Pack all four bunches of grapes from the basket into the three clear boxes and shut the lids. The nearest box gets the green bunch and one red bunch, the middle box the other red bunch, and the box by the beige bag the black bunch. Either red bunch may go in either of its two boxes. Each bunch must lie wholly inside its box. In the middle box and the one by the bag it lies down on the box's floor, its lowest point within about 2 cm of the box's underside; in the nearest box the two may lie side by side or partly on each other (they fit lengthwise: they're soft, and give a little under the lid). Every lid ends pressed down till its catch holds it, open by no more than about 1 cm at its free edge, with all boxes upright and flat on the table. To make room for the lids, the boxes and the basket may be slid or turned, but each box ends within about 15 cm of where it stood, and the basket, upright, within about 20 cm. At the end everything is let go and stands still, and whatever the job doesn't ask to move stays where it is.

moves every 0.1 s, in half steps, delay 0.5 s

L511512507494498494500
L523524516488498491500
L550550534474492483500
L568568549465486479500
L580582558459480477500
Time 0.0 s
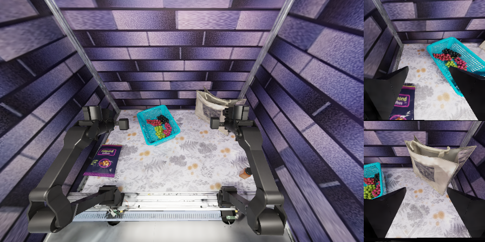C551 R561623355500560580600501499086 L407628356497565576600502502085

L583584558458476483500
L584584560459472489500
L585582559461470493500
L578576554464470498500
L570570549469470502500
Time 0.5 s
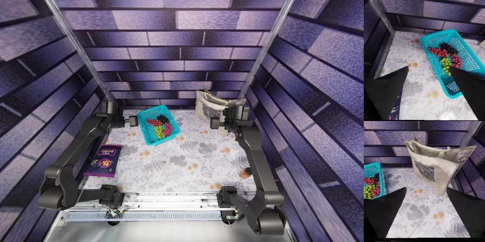C551 R561623355500560580600501499086 L418640363500579562599492511085

L549548536479478503500
L532532523488484503500
L513512511494492501500
L502502503
hold
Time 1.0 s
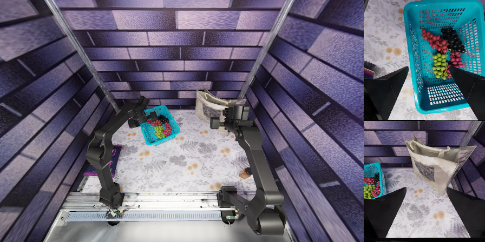C551 R561624355500560580600501499086 L438662377493595531593494537085

hold
hold
hold
hold
hold
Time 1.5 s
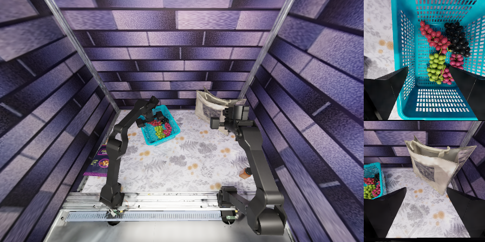C551 R561624355500560580600501499086 L443668381488597522588500547085

L503514501
L500528500500502500500
L495546496498502501500
L487556494
L473538486497500502500
L464514482
L458498480
L458500480
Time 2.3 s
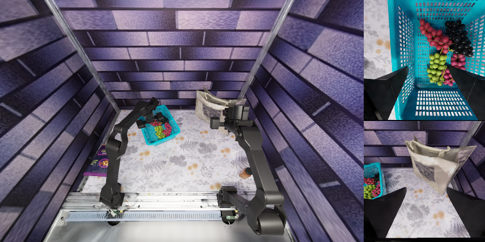C551 R561624355500560580600501499086 L443672381488597522589500546085

L458504480
L458502480
L459502477
L459502477
L501496490502494503500
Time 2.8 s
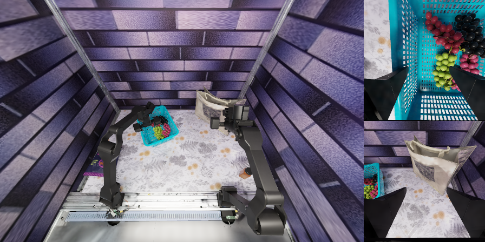C551 R561624355500560580600501499086 L435677377488597521589501546085

L544492504506488506500
L575492505512476509500
L578494499517468509500
L559496498516474507500
L540498497512484505500
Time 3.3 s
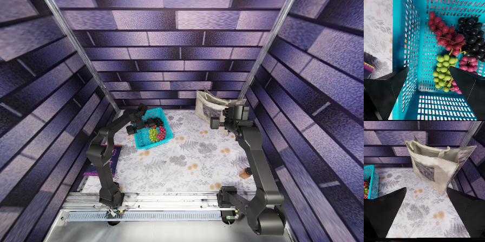C551 R561624355500560580600501499086 L426677372488597521589501546085

L515498498506492503500
L504500500
hold
hold
hold
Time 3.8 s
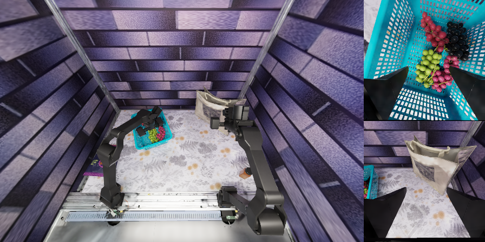C551 R561624355500560580600501499086 L441675373476593528578501562085

hold
hold
hold
L500514504490508494490
L498530508482516489490
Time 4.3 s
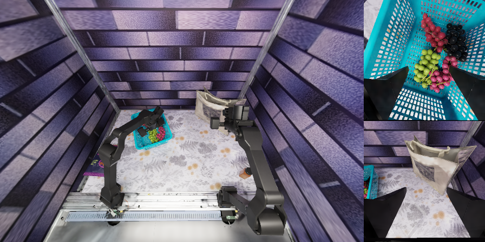C551 R561624355500560580600501499086 L442675373474592529577501564085

L494550513482516489500
L494562517488512491500
L495558515495506496500
L495550512
L495532507
L496520505
L498508501
hold
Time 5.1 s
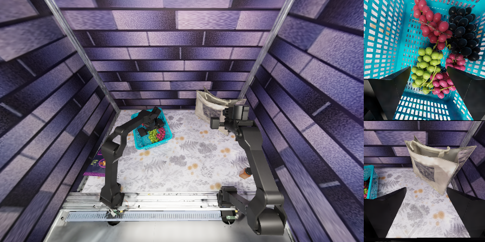C551 R561623355500560580600501499086 L441686375484596521583502556075

hold
hold
L497502499498500501495
L500500500498500501495
L500500500500500500490
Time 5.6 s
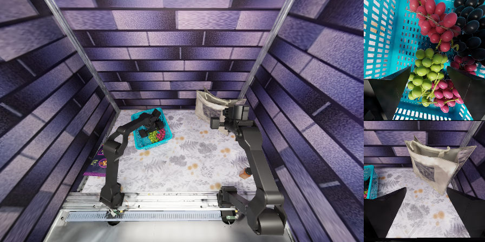C551 R561623355500560580600501499086 L441692377484596521583501556075

L500500500500500500490
L498500501500498500495
L500498500500500500490
L500500500500500500490
L500500500500500500490
L500502500500500500490
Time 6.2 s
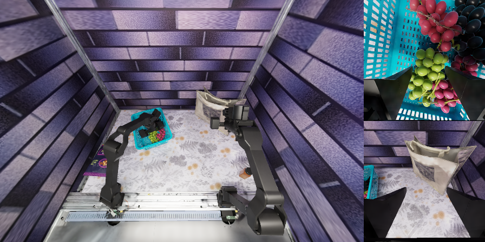C551 R561623355500560580600501499086 L440692376484596521583502556062

L500500500500500500490
L500500500500500500490
L500500500500500500490
L500500500500500500495
L500500500500500500490
